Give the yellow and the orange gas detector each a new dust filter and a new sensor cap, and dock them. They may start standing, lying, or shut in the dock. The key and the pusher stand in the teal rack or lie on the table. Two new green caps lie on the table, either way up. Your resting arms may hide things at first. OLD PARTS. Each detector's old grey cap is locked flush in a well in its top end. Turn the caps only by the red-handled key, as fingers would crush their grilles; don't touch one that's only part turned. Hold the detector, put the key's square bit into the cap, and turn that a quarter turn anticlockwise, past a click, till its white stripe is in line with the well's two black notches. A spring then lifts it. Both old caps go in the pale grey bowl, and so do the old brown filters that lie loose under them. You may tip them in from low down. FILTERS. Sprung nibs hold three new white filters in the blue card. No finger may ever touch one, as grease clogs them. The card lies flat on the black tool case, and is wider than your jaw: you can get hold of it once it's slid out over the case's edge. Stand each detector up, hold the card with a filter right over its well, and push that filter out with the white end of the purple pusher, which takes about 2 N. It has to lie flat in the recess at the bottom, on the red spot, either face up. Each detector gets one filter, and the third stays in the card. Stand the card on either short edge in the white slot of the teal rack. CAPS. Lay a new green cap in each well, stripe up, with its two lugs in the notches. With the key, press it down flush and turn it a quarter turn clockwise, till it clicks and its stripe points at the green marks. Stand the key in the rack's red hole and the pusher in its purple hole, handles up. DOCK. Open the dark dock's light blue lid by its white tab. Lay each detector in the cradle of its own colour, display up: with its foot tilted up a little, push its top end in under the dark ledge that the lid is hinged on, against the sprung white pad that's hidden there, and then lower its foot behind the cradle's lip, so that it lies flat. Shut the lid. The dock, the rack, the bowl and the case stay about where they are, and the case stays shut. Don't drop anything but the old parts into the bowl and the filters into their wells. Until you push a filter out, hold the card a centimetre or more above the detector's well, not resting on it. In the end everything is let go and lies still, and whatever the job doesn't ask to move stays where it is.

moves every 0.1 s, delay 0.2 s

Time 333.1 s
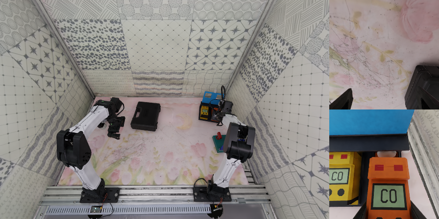C551 R594709404515577562597500477052 L425697360506600498506501600092

hold
R500502501
R500504502500498500490
R501508504
R501509505500497499490
R501509506500496499490
R501505505501496499490
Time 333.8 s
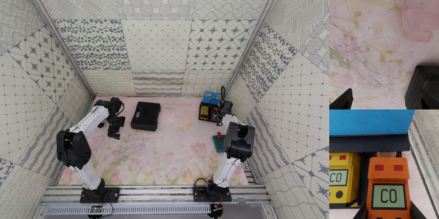C551 R594711405515577562597500477052 L425697360506600498506501600092

R500504504501497500490
R500504503501497500490
R499506502
R499508502
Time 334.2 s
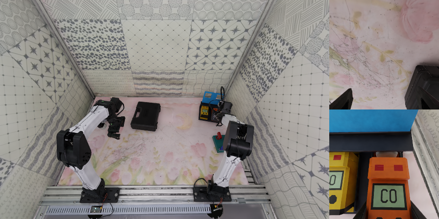C551 R594713406515577562598499478052 L425697360506600498506501600092

R499506501
R499504500
R499502499
R499502499
